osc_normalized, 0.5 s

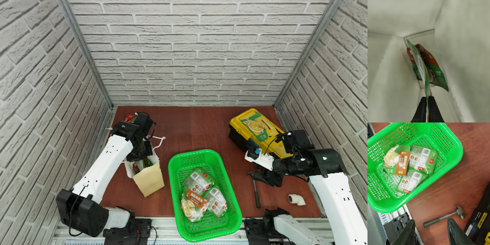R 150 -210 254, 21 49 -85, 91 -42 -1, 40. L 243 248 197, 17 8 -98, 30 -95 -3, 2. Camera -121 59 883, 63 1 -78, 1 -100 0

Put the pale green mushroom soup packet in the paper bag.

[0.000, 0.000, 0.000, 0.000, 0.000, 0.000, 0.10, 0.006, -0.003, -0.001, 0.000, 0.000, 0.000, 1.00]
